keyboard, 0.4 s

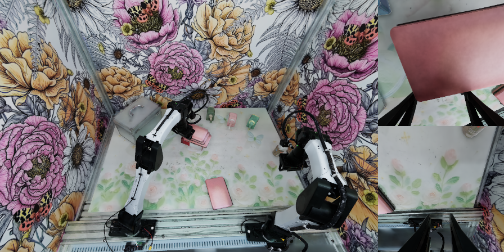R 470 734 359, 0 100 0, 100 0 -2, 33. L -13 768 577, 12 99 11, 82 -4 -58, 80. Camera 885, 2 76 64, 100 -2 0

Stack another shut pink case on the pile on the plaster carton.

R> x1 L> a1 f2 s2 x11
